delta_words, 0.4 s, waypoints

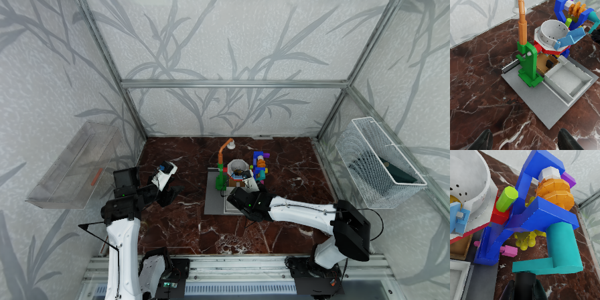R 150 731 406, 28 44 85, 86 -52 -1, 15. L -183 615 346, 56 54 63, 75 1 -66, 54. Camera 894, 0 77 64, 100 0 0

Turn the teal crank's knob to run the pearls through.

R left 6 up 41 away 1 tipaway 1 ccw 1 close 15 L up 1 tipleft 1 open 1
